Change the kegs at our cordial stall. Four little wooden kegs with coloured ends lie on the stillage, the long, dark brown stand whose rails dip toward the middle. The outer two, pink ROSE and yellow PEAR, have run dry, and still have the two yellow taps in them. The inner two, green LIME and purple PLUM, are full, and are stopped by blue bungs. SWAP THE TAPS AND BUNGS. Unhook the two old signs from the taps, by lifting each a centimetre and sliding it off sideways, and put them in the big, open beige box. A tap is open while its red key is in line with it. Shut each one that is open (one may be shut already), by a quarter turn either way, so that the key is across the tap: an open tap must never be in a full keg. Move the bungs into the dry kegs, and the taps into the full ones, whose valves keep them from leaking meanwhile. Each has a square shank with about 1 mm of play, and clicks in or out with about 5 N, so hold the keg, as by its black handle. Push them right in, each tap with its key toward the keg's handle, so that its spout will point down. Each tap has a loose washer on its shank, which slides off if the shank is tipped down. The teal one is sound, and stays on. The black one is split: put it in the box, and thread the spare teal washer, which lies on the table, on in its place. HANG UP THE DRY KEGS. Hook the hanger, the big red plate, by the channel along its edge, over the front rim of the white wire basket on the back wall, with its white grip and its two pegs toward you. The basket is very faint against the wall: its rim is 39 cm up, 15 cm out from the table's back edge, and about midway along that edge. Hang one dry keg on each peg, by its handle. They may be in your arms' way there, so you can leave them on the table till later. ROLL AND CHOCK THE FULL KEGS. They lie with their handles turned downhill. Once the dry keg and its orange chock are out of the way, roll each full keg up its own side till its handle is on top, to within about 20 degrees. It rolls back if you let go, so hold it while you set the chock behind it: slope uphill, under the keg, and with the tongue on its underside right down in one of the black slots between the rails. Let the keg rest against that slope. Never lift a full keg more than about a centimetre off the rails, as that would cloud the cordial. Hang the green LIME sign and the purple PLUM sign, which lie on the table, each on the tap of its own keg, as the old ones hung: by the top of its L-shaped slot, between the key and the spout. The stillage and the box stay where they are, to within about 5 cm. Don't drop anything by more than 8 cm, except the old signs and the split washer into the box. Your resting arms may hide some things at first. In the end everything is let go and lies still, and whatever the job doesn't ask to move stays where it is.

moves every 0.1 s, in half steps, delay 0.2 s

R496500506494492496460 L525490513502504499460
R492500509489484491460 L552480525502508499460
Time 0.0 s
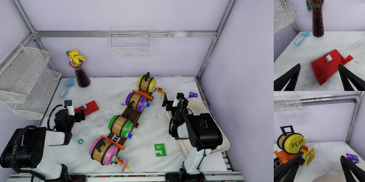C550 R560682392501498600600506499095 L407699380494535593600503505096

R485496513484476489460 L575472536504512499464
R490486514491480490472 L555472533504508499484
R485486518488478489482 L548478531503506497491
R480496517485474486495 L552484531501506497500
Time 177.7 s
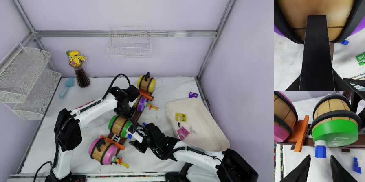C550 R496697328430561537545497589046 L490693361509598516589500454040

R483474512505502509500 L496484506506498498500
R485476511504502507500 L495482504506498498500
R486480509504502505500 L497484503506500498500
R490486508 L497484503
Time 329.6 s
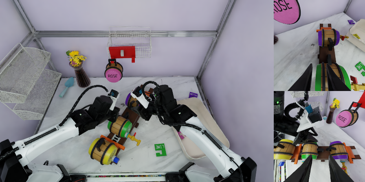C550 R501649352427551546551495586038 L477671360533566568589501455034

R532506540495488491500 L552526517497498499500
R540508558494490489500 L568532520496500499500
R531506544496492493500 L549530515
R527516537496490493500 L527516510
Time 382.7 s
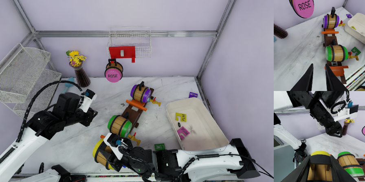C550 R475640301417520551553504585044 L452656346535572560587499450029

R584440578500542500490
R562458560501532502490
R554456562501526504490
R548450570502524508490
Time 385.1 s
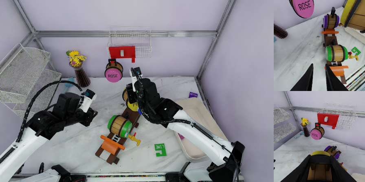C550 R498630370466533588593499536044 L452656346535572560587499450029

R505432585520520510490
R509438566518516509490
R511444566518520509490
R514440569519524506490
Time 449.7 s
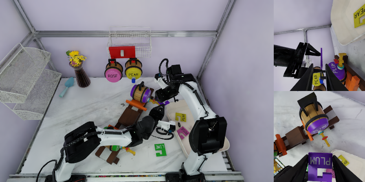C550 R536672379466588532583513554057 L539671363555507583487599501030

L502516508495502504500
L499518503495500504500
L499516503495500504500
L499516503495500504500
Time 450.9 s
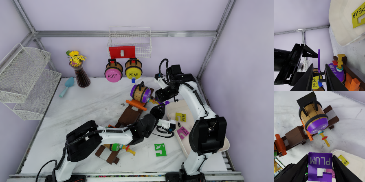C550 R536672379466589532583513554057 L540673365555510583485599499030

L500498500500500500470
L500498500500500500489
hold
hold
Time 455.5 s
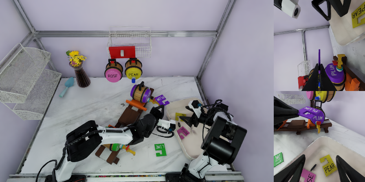C550 R571689364427538557560496580074 L540673365555510583485599498004

R489500487497500511500
R493502492496500508500
R494500496
hold
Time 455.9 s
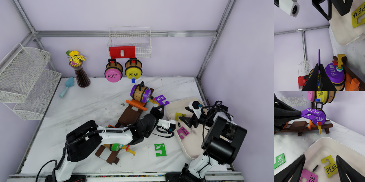C550 R570689363425535556560499580074 L540673365555510583485599498004

hold
hold
hold
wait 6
L496494501490494489496
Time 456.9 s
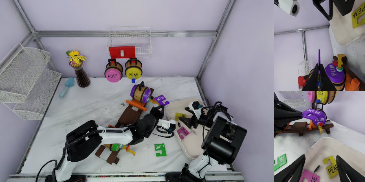C550 R569689362424534556560501580074 L540673365555510583485599498004

L492488501481488479497
L488484502471484469497
L482484504465480465497
L478484503462478462497
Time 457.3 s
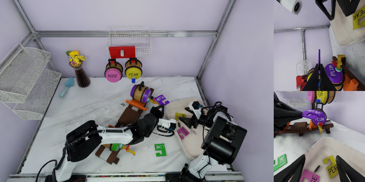C550 R569689362424534556560501580074 L540672366554511583490599494004

L479488501460478462497
L479498499460478462497
L480504498458478463497
L480510496458478463496
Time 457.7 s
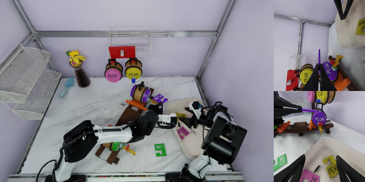C550 R569689362424534556560501580074 L538669367549515586509597478004

L480510496459478465497
L479512494461478464497
L477514495460478462497
L478516497460476462497
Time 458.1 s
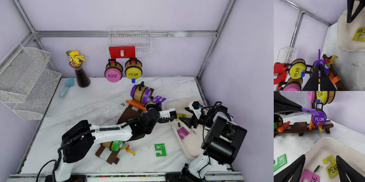C550 R569689362424534556560501580074 L535670368544524587531586461004

L478518497460476462497
L477520499460476462496
L474524498461476464497
L476528497461476464496
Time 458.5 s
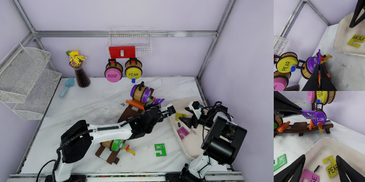C550 R569689362425534556560501580074 L534671368541531586548573451004

L477528499460478462496
L477530501460478462497
L477534499460478462497
L479536499460478462497
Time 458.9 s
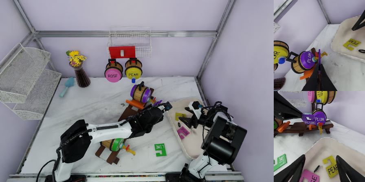C550 R569689362425534556560501580074 L531676368538540583567550445004

L480538496460478462497
L480542496460480462497
L480548496458480463497
L483554499462482468496
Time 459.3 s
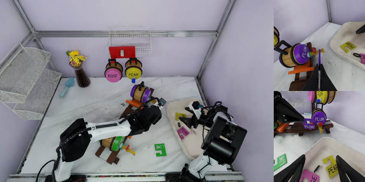C550 R569689362425535556560501580074 L530680368538546580578529445004

L485558501467484475497
L488560502472488484497
L489556497479492492496
L492558501484494501496
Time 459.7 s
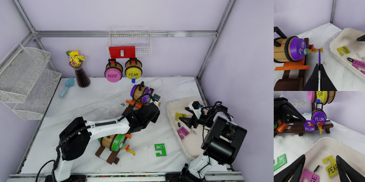C550 R569689362425535556560501580074 L529683370541550576586505450004

L495558504487496506496
L496560508490498509496
L498560513491498511496
L501554515492498509496
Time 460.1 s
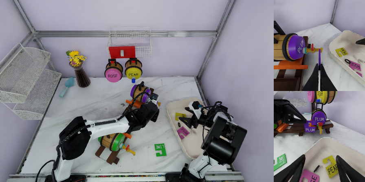C550 R569689362425535556560501580074 L529684371543552574587498451004

L502548512492498509496
L498544507492498509497
L497544503493500511496
L494544500493500511496
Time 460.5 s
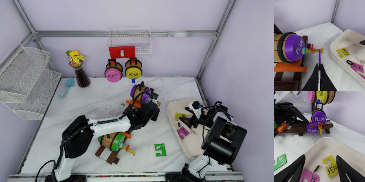C550 R569689362425535556560501580074 L530686373542552574588497452004

L493546498493498511496
L493546498493498511496
L493546498493498511496
L493540498495498510496
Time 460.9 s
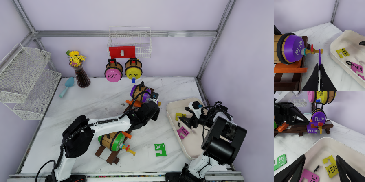C550 R569689362425535556560501580074 L530686373543552574587497452004

L494528500496498508496
L496510501
hold
L499496503
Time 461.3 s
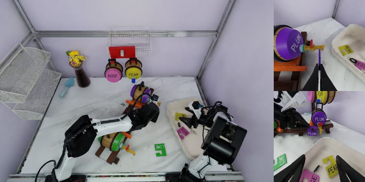C550 R569689362425535556560501580074 L529691373540556572588500452004

L499496503
L499496503
hold
hold
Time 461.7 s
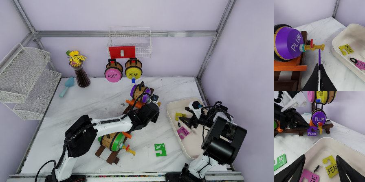C550 R569689362425535556560501580074 L529691373540557572588500452004

hold
L502498506505502496496
L501498510510502492496
L502498514515502489496
L501504515516502491496
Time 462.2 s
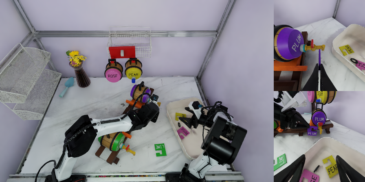C550 R569689362425535556560501580074 L529690374540555573588499453004

L501502510513504494496
L504498507511504494496
L503502501508504498496
L499508498
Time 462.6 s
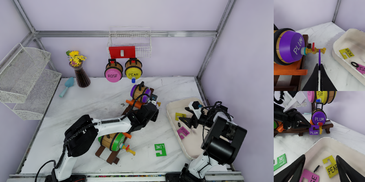C550 R569689362425535556560501580074 L530690376543549576588498453004

L499512496
L499512496
L499510496
L499506498
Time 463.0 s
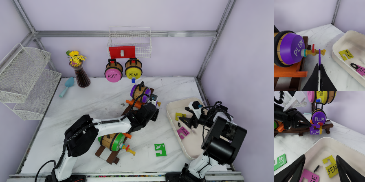C550 R569689362425535556560501580074 L530690376543547577588498452004

hold
hold
hold
hold
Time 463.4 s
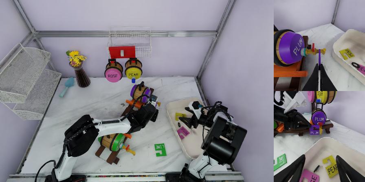C550 R569689362425535556560501580074 L529691376543547577587499451004

hold
L503502503498500501496
L506500506
L509500510496500501496
L511496515
L510490511
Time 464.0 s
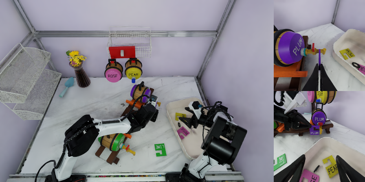C550 R569689362425535556560501580074 L529692376543547577587499451004

L507490508
L506492506
L506490506
L506490506
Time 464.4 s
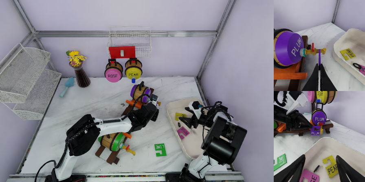C550 R569689362425535556560501580074 L530692377543548576587499451004

L506492506
L506492504
L503494503
L503494501
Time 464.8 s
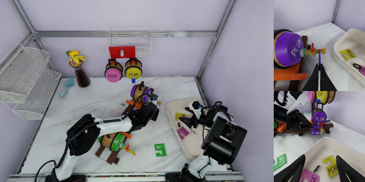C550 R569689362425535556560501580074 L530692377543549576587499451004

L503494501
L502494499
L503494501
L500496500
L500496500
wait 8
L499496496
L498492494
L498494494
L498494494
L496494495
L496494495
L496494495
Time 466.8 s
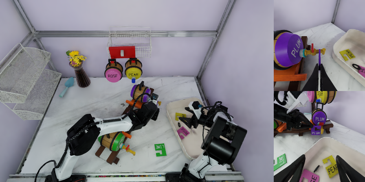C550 R569689362425535556560501580074 L531691377543549576587499451004

L496494495
L495496497
L495494497
L495494497
L495494497
L495494497
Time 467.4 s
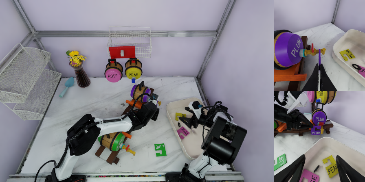C550 R569689362425535556560501580074 L531691377543548576587499451004

L496496499
hold
L497504499
L499506498
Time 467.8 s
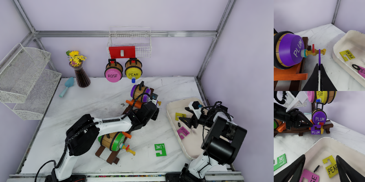C550 R569689362425535556560501580074 L530690377543548577588498452004

L499506498
L499506498
L499506498
L499504498
hold
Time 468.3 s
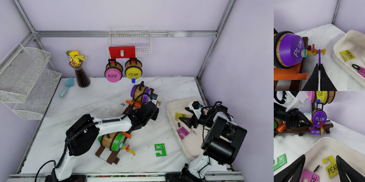C550 R569689362425535556560501580074 L530690377543548577588499452004

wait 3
L503500503
L507500508
L510500511
L515498514498500501496
